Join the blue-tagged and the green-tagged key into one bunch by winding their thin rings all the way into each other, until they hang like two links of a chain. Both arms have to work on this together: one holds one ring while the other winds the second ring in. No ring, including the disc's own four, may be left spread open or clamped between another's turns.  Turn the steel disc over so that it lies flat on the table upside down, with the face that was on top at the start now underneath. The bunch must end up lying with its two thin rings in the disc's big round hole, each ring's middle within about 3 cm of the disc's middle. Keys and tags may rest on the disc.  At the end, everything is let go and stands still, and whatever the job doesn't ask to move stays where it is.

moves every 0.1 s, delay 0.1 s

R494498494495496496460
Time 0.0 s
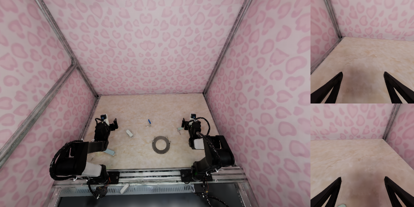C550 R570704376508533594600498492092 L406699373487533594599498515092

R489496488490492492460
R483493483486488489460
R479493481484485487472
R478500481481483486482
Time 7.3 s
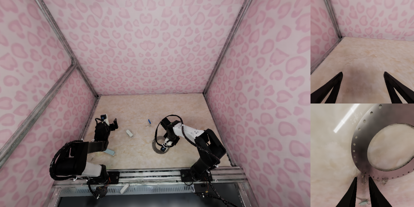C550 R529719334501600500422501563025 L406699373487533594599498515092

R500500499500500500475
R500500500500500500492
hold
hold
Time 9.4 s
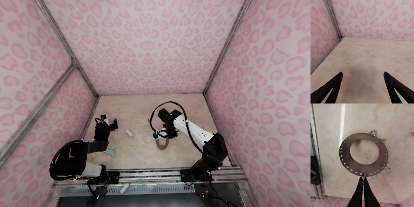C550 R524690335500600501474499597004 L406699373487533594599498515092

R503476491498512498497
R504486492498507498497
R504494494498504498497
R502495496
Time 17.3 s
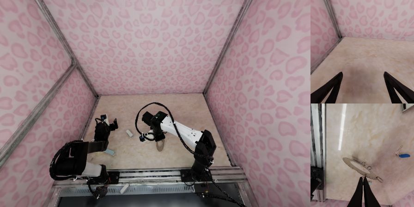C550 R500693328500600500466500594003 L406699373487533594599498515092

R471541498498511498498
R472540500499508499498
R476540500500506500498
R481543500499504499498
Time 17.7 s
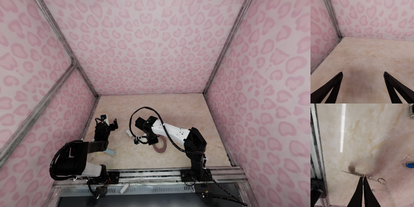C550 R492701328500600500471500596003 L406699373487533594599498515092

R488536499499503499498
R492534500498502498498
R494532499498502498498
R496532498498502498498
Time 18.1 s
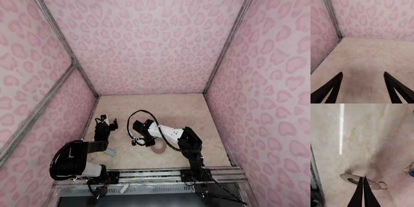C550 R489708328499600501473499596003 L406699373487533594599498515092

R498532496498501497498
R499529497498501497498
R500527497498501497498
R501527498498501497498
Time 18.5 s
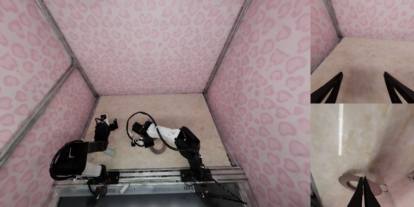C550 R487712328499600501473498596003 L406699373487533594599498515092

R502524497497501497498
R503524497497501497498
R503525496497501497498
R504524496497501497498
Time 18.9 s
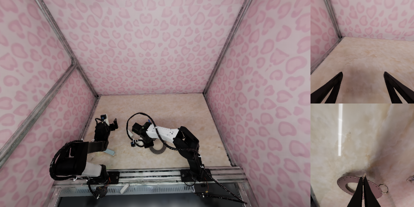C550 R486714328498600502473498596003 L406699373487533594599498515092

R504522496497501496498
R504520496497501496498
R505518496497501496498
R505517496497501496498
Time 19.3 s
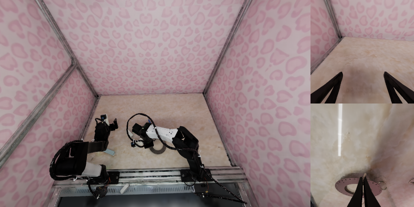C550 R486716328499600502474498596003 L406699373487533594599498515092

R505516496497500497498
R505515496497500497498
R503509496
R500503498
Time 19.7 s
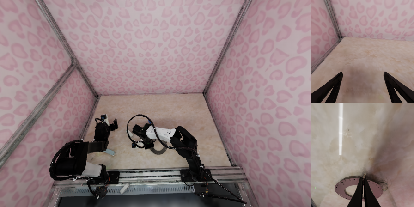C550 R488719327501600500474501596003 L406699373487533594599498515092

R500502499
R500502499
R500502499
R500502499
R500502499
R500502499
R500502499
R500502499
R500502499
R500502499
R500502499499500500514
R500502499500500500512
R500502499500500500508
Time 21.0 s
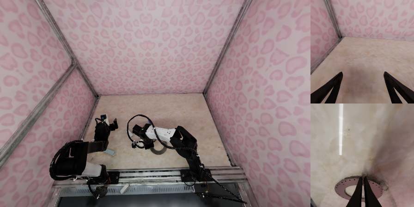C550 R488720327501600499474501596015 L406699373487533594599498515092

hold
R500498500
R500498501
R500494500
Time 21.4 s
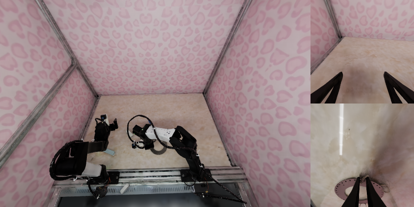C550 R488721327502600499474501597014 L406699373487533594599498515092

R500489500
R500476500
R500463501
R499464501
R500472501
R503481499
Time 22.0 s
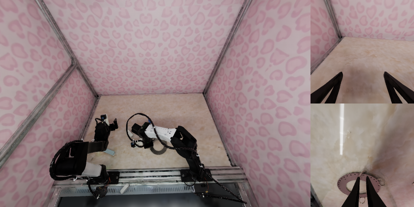C550 R487715327502600499474502597014 L406699373487533594599498515092

R502485499
R500485500
R500485501
R499486502
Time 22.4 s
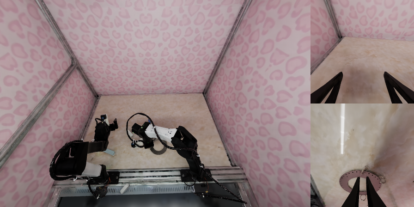C550 R488714326503600498474503596014 L406699373487533594599498515092

R499489502
R499495502
hold
hold
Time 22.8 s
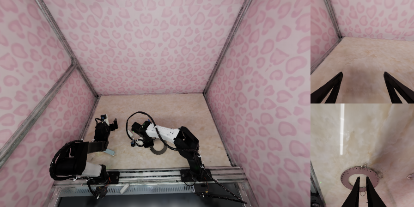C550 R487711327501600499474501596014 L406699373487533594599498515092

hold
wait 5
R511494507500502500500 L505495495501505500460
R522486514499504500500 L511489491501511500460
R528481517499505500500 L515486487502514501460
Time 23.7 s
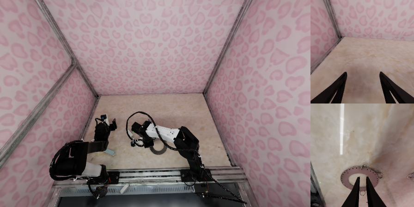C550 R489711328502600499475501597014 L407698373490532594599497511053

R537479521500506500500 L517485485502517501460
R539482520500504500500 L519490483500518501468
R539488516499503499500 L519494483499518501487
R542496515498503498500 L520494483499519501500
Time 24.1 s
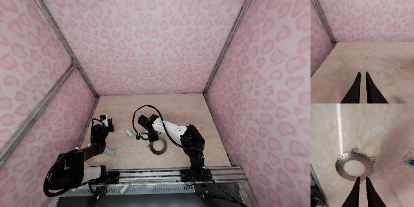C550 R499704337500600501483499599014 L411690369504527596600498497012

R544501515498503498500 L520495482499519501500
R544502515498503498500 L520495482499519501500
R543501517499502499500 L522494481499520500500
R541500518499502500500 L522494481499520500500
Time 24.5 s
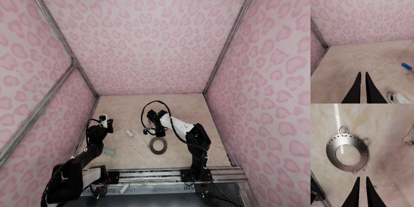C550 R512704343501600499490501599014 L416686365519525595598498480011

R541501517499502500500 L522494481499520500500
R541501517500502500500 L522492482499520500500
R541501516500502500500 L522489482500520500500
R539501516500502500500 L521485484501520500500
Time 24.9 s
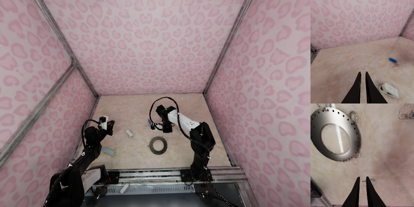C550 R525704350501600498496502600014 L421684360535525590593498464011

R539502518500502500500 L520482484502520499500
R539504519500502500500 L520481483502520499500
R538505519500502501500 L520482483502520499500
R535507521 L520482482503519499500
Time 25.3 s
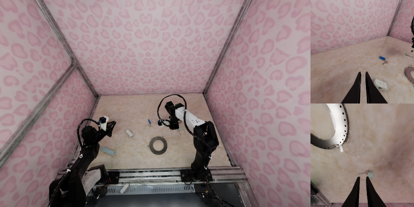C550 R538704356501600498502502600014 L426679356551523583586498449011

R530509521 L518483483502518499500
R525511519500497500500 L516485485502516499500
R520512516499496500500 L513485487502514499500
R515510512499496500500 L511488489502511499500
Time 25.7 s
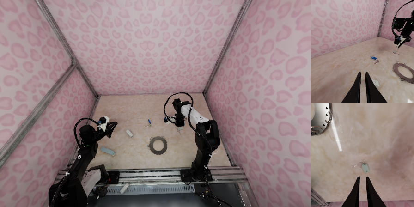C550 R547705362501600499503501600014 L431675353562521575577498437011

R509508509500497501500 L510488489501508500500
R504506505 L509487490501505500500
R502506503 L509486491502504500500
R501506502 L508488491501503500500
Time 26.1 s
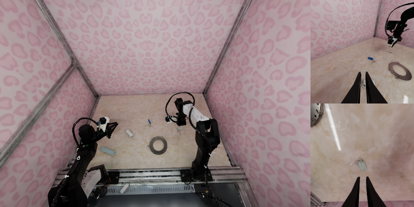C550 R549706364501600499502501600014 L433673351565520573575498434011

R501506502 L509491492
R501506501 L508490493
R501506501 L508490494
R500505500 L504491497
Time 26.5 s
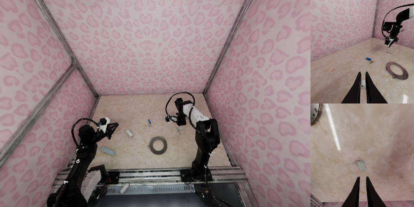C550 R549707364501600500501500600014 L435671348567520571573499432011

R500504499 L502494498
R499502499 L501495500
R499501498 L501495500
R499501498 L501495500
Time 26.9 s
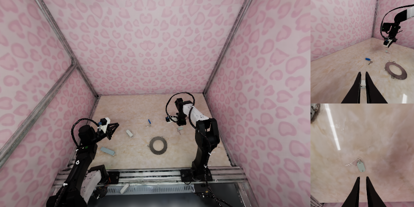C550 R549707365501600499501501600014 L436671348567520571573499432011

R499501498 L501494500
R500501498 L500495500
R500501498 L500496500
R500501498
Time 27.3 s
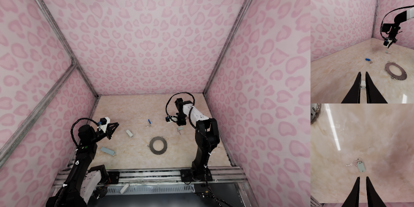C550 R549707365500600499501501600014 L436669348567520572573499432011

hold
hold
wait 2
R498508498500496499500
R497515497500492499500
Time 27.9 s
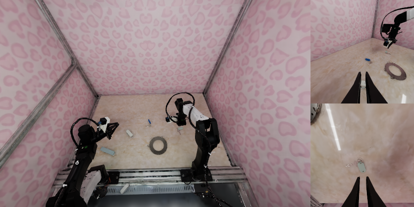C550 R549708364500600499501501600014 L436669348567520571573498432011

R496519498500490500500
R496516501501490500500
R495513504502492500500
R495510504502495500500
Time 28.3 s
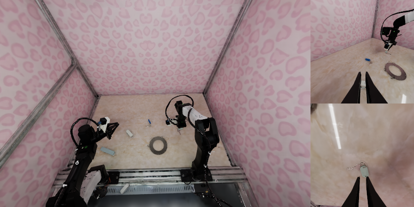C550 R549714362501600497494503600014 L436669348567520571573498432011

R495509504502496500500
R495509503502497500500
R495509502502498500500
R495509502
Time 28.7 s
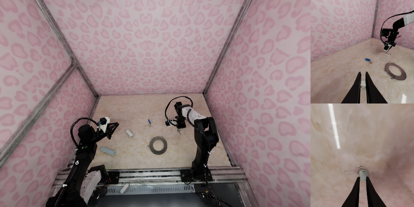C550 R549717362501600497492503600014 L436669348567520571573498432011

R495506503
R496503503
R496501503
R497500502
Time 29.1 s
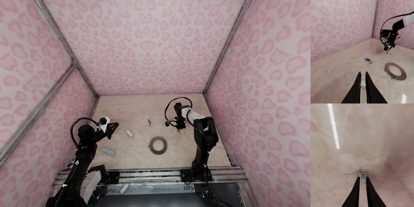C550 R548718363500600498492502600014 L436669348567520571573498432011

R497500502
R497500501
R497500501
hold
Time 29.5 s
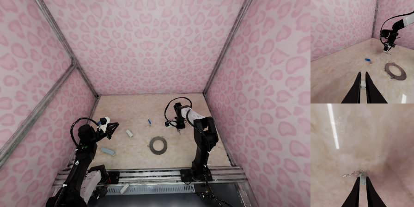C550 R548718363500600498491502600014 L436669348567520571573498432011

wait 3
R500503501
R500506501
R500508501
R500508500
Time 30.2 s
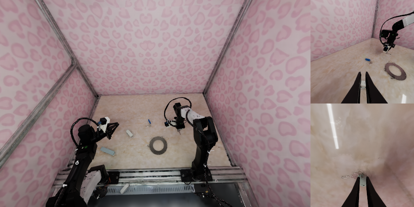C550 R547719363500600499490501600014 L436669348567520571573498432011

R500507500
R500505500
R500503500
hold
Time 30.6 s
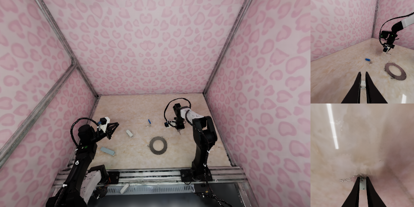C550 R547721363500600499490501600014 L436669348567520571573498432011

hold
hold
hold
hold
hold
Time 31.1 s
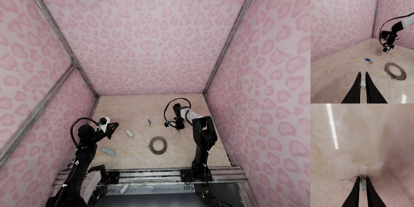C550 R547721363500600499490501600014 L436669348567520571573498432011

hold
hold
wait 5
R501500500500501500486
R501500500500501500486
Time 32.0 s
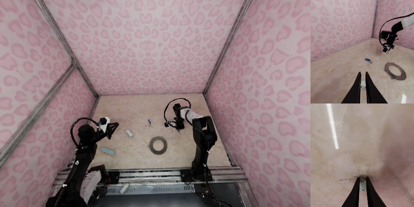C550 R547721363500600499490501600007 L436669348567520571573498432011

R500500500500501500494
R500501500500501500495
R500501500500500500495
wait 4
R500491500 L505497498499501500500
R500481500 L510495496498502500500
R500466500 L513493494497503500500
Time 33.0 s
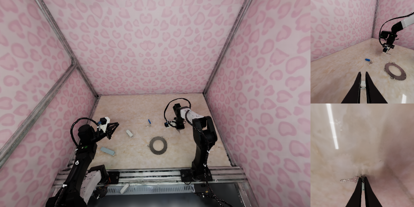C550 R547721363501600498491502600006 L437668347568519570572499430011

R500452501 L512496495495502500500
R500448502 L508501497494500500500
R495451497506502502495 L508502497492500500500
R490458493510504503495 L509502496492500500500
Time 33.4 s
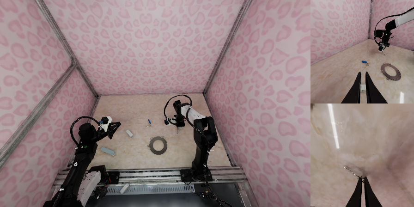C550 R547711365500600499491501600006 L442665346572520567568499427011

R485463491513505506495 L511499495492501500500
R483467492514506507495 L512499494492501500500
R482469498515507510495 L512500495491500500500
R480469502516508513495 L511501495491500500500
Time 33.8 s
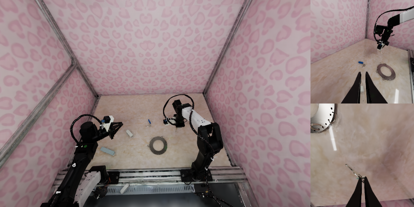C550 R542702360496599511496489599006 L447661343576522562564496423011

R478468503516507516495 L511500495491500501500
R477467503516507518495 L510500496492500501500
R475466503514506519495 L511500496492500501500
R474466503513506521495 L511502496491500501500
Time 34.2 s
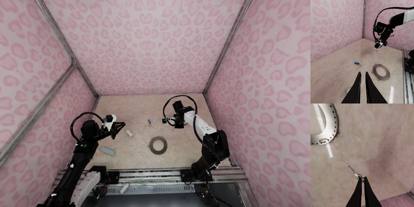C550 R538697359487597521503479598006 L451658341578524558561494421011

R473466503512505522495 L511502496491500501500
R473466501511505524495 L511501497491500502500
R472464501509504525495 L511501497491499502500
R472463501508503526495 L511502497491499502500
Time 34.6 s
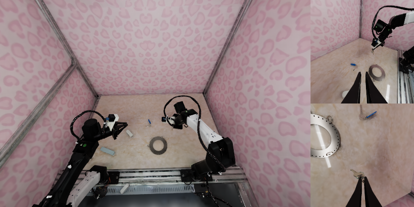C550 R532692358472592529513474596006 L456654339580526554557492418011

R472462502507502527495 L511503497491499502500
R472462500505502528495 L510504498491500503500
R473461500503501529495 L511502498492500503500
R473460499502501529495 L511502497492500503500
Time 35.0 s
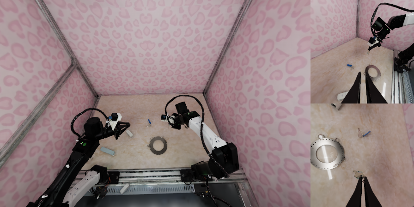C550 R525686356454584530520477595006 L461652337582529550554489417011

R475459499500500529495 L511502496492500503500
R475458498498499529495 L511503497491499503500
R475457497497498530495 L511501497492499503500
R474455497496498530495 L511501497492499503500
